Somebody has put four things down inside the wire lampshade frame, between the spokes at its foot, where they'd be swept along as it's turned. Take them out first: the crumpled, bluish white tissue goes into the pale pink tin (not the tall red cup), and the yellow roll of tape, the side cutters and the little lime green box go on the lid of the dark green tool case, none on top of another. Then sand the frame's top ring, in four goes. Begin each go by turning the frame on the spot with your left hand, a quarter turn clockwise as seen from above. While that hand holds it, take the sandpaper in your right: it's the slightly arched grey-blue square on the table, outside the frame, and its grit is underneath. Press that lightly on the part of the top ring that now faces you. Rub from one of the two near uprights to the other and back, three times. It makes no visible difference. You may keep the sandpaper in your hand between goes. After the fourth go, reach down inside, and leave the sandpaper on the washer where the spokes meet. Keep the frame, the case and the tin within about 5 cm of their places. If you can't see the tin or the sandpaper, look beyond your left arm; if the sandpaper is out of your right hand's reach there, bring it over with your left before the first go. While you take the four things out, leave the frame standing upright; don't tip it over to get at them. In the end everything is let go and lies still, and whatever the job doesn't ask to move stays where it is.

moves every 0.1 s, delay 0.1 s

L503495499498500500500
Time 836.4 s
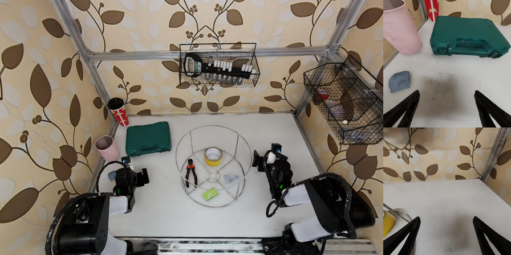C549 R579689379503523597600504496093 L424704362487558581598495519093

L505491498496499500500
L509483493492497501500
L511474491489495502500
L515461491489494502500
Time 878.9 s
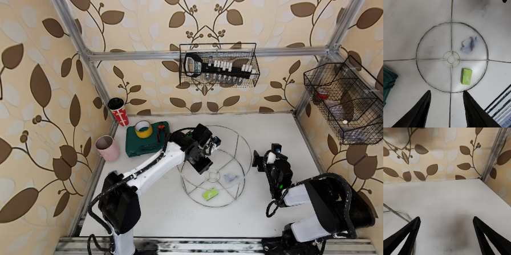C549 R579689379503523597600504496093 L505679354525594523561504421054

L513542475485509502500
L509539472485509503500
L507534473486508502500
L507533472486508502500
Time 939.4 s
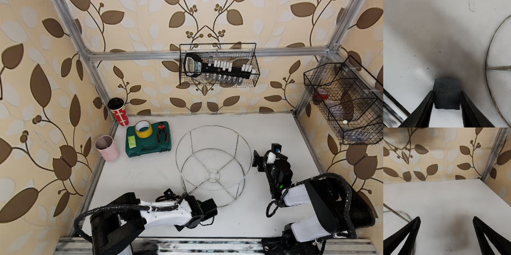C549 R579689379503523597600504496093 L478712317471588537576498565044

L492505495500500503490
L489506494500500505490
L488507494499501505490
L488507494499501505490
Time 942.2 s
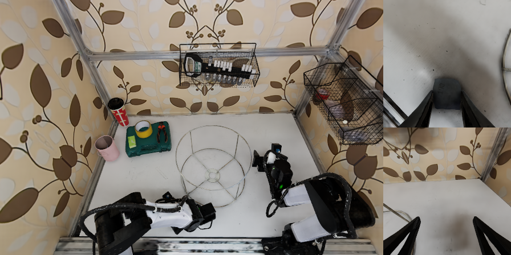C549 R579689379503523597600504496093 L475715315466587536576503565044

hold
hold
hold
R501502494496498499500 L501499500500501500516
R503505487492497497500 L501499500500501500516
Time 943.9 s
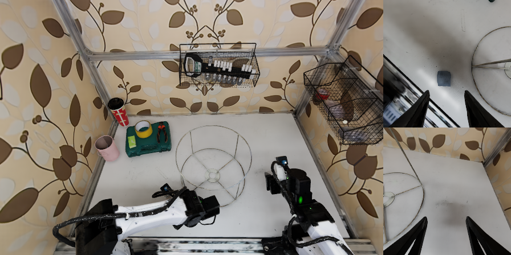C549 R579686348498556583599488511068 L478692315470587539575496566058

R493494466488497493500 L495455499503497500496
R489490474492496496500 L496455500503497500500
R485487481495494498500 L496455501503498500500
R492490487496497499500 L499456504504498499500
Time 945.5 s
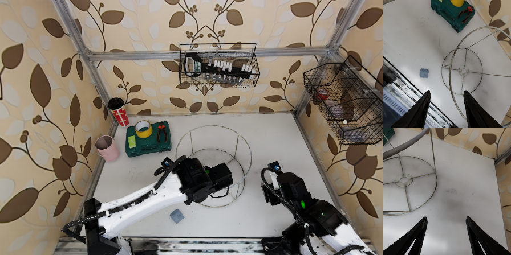C549 R572681336492566575595483525068 L489657326480584550567474570055

L507511509500497501500
L507511509500497500500
L507509509500497500500
L506508507
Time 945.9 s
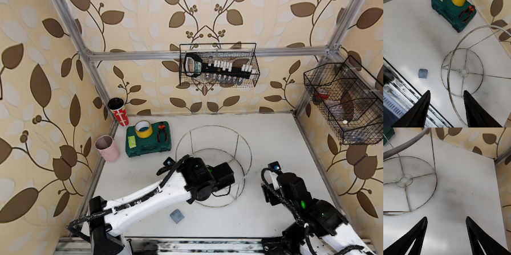C549 R572681336492566575595483525068 L491659327479584550566475571055

L505507506
L504505505
L503504505
L503504504
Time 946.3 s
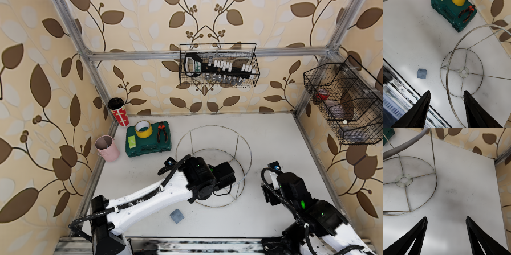C549 R572681336492566575595483525068 L491660328478584549565475571055

L503504504
L503504504
L502502502
hold
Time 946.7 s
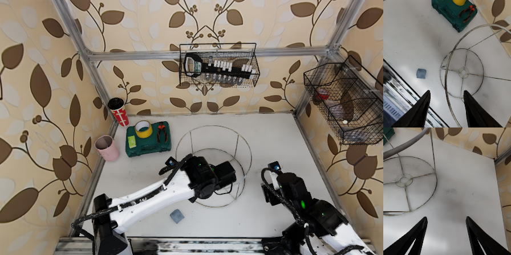C549 R572681336492566575595483525068 L492661329477584549564475572055

hold
hold
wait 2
L497507504500500500490
L494513507500500500490
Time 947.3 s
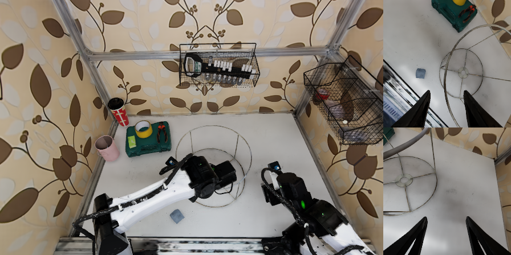C549 R572681336492566575595483525068 L492661329478584549564474573053

L490522512500500501485
L488525514500501501490
L491520514501503499489
L494514513502503497494
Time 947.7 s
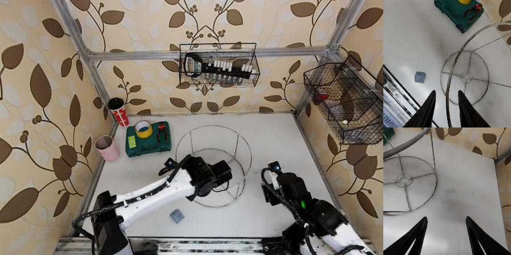C549 R572681336492566575595483525068 L488669332474584547562478575035

L498506508502504497488
L500500504502503497491
L501497501501503498495
L499497499501503499500
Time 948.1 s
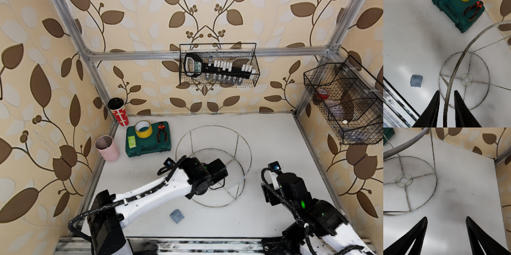C549 R572681336492566575595483525068 L488672335476584548562475574023

L497497498
L497497498
L497497498500502500477
L499499499500501500477
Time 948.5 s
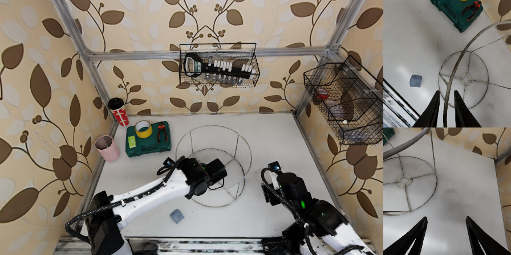C549 R572681336492566575595483525068 L488671335478584549564474573007

L499501499500500501493
hold
hold
hold
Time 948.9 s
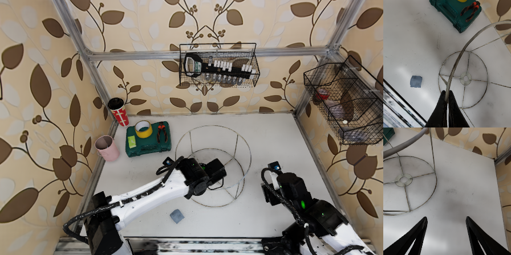C549 R572681336492566575595483525068 L487671335478584550564474572004

L503500505499508500497
L507499510498517500497
L502498516498524500497
L499498519498529500497
L497498521498532499497
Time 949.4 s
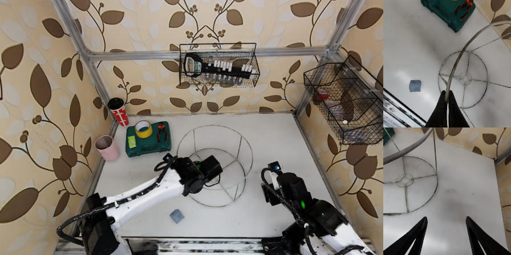C549 R572681336492566575595483525068 L486671339483584552572475564004

L499498523498534499497
L502499525499535498497
L505499526499536498497
L508499526499537498497
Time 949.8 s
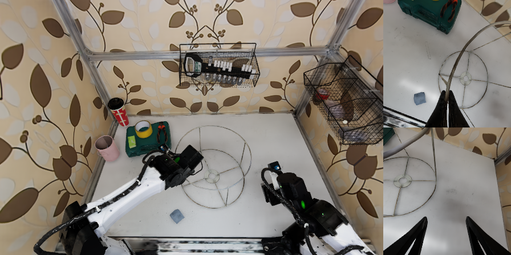C549 R572681336492566575595483525068 L480670346496584554586476545004

L510499526499537498497
L512500525499536497497
L513500525499536497497
L516501527499535496497
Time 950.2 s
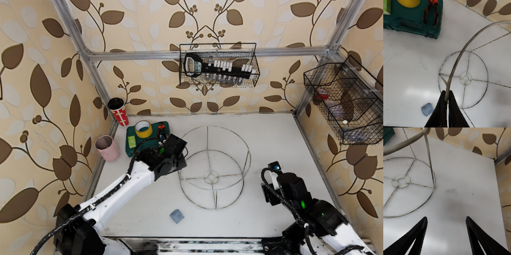C549 R572681336492566575595483525068 L476670356511585552595477519004

L518500529499535496497
L520500528499534497497
L521500526499534497497
L521500525499534497497
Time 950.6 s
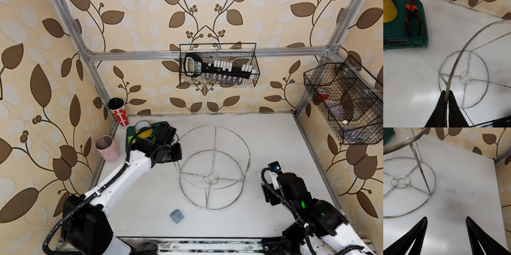C549 R572681336492566575595483525068 L477670365522585548597476497004

L521500524498533497497
L521501523498532497497
L522501521497532496497
L524502519496532496497
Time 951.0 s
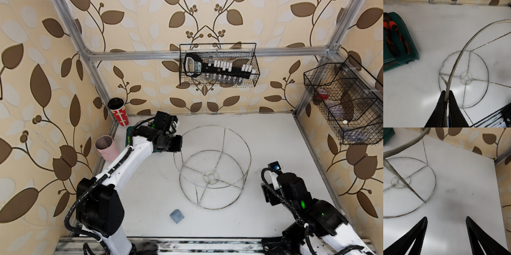C549 R572681336492566575595483525068 L479670375533585540593477472004

L524502517496531496497
L525503515496530497497
L523503511496527497497
L520504506496522496497
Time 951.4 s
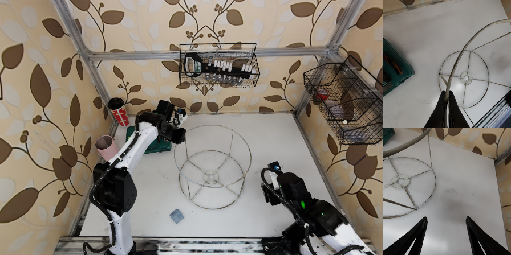C549 R572681336492566575595483525068 L484670384542586529583477450004

L515504503496516496497
L512504502496511496497
L510503504497508496497
L510503505498506496497
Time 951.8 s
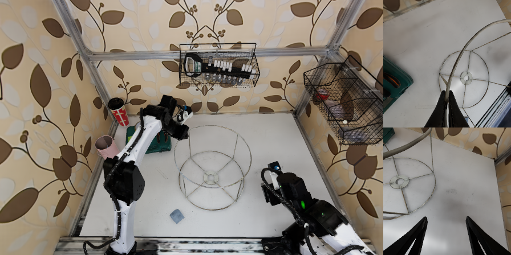C549 R572681336492566575595483525068 L488670387545586523576476439004

L510503506498505496497
L510502507499504496497
L510502509499504496497
L509502507499504496497
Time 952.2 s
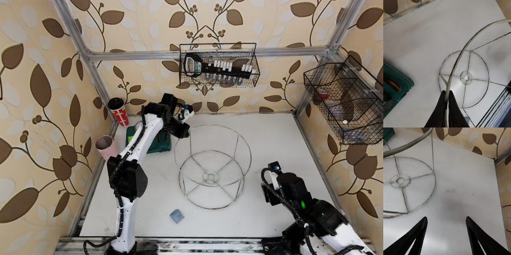C549 R572681336492566575595483525068 L488670388546586521574476437004

L509502505499503496497
L508503502499503496497
L507503502499503496497
L507503502499503496497
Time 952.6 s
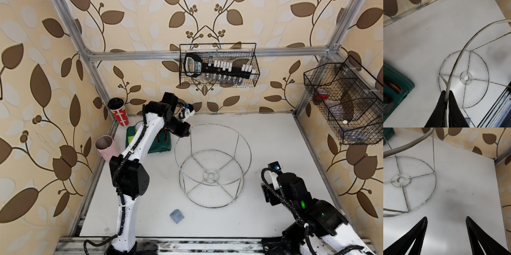C549 R572681336492566575595483525068 L489670390546586521574477437004

L507503502499503496497
L507502501499502496497
L505501501499501497497
L503499501
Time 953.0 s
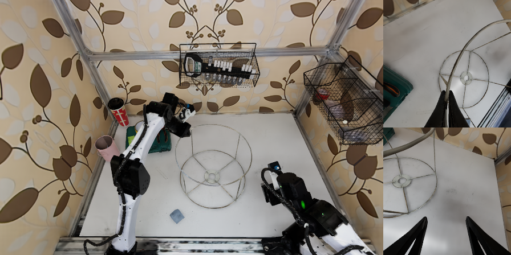C549 R572681336492566575595483525068 L490670390548586520572475436004

L503499501
L502498500
L501498500
L501498500
L501498500
L501498500
L501498500
L501498500
L501498500
L501498500
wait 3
R496500496498501499500
R492499491497502499500
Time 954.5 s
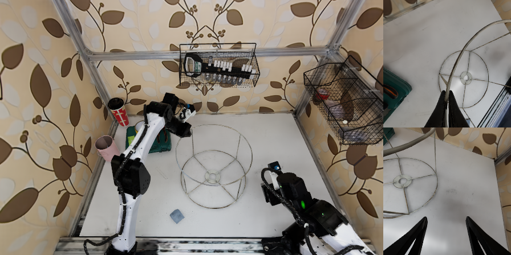C549 R572681336492566575596483524068 L490671390549585519572474435004

R486498482494506498500
R486495477493511498500
R482492477494510499500
R483493479495509499500
